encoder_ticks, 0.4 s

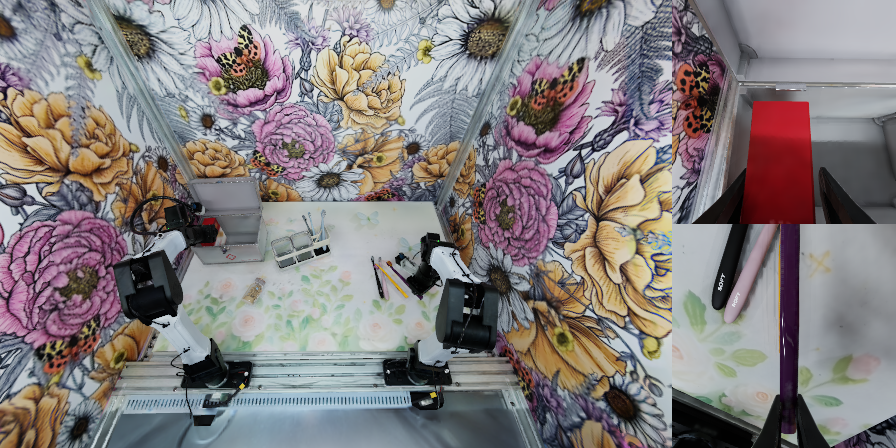R joints -10 88 57 -60 -3 -46, 241 -340 77, -2 5 -100, 58 -81 -5, 13. L joints 21 106 74 -18 12 13, 469 441 126, 67 2 -74, 5 -100 2, 59. Camera -149 -51 902, 65 -1 -76, -1 -100 0
1934,3047,2693,1364,2016,1524,13,2283,3253,2893,1849,2186,2194,59

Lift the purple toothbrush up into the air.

2019,2967,2726,1337,1865,1633,0,2303,3143,2891,1756,2200,2209,60
